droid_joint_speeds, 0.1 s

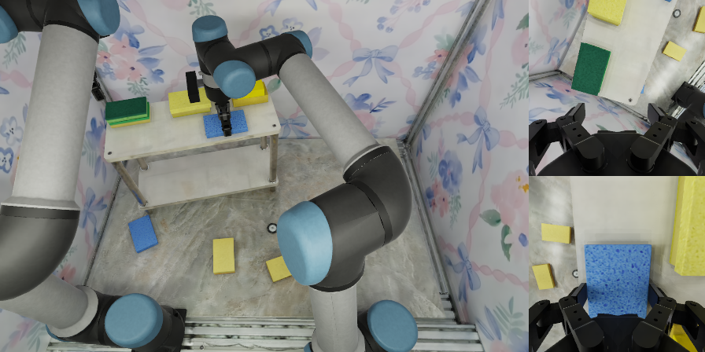R joints -152 -69 63 -84 -90 -76, 506 116 360, 0 0 -100, 97 23 0, 79. L joints -184 -90 63 -63 -90 54, 462 405 527, 0 0 -100, -85 -52 0, 85. Camera -147 -28 1034, 57 3 -82, 3 -100 -2

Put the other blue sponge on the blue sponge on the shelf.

[0.01, 0.00, -0.14, 0.15, 0.00, 0.01, 0.00, 0.00, 0.00, 0.00, 0.00, 0.00, 0.00, 0.00]
